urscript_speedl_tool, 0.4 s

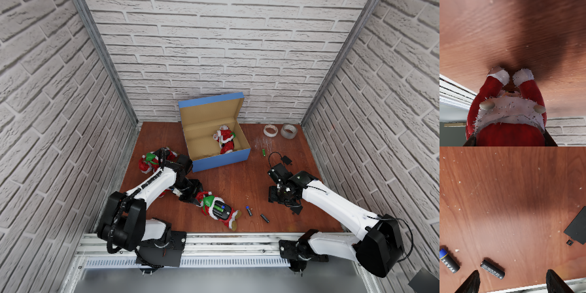R 299 783 303, 5 99 16, 99 -3 -16, 63. L -57 795 303, 55 82 -17, 31 -1 95, 46. Camera 886, 3 79 61, 100 -4 0

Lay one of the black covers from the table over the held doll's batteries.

speedl(in_tool([0.023, 0.103, 0.021, -0.06, -0.01, 0.50]), a=5) # right
rq_move(82) # right
speedl(in_tool([0.000, 0.000, 0.000, 0.00, 0.00, -0.01]), a=5) # left
rq_move(138) # left
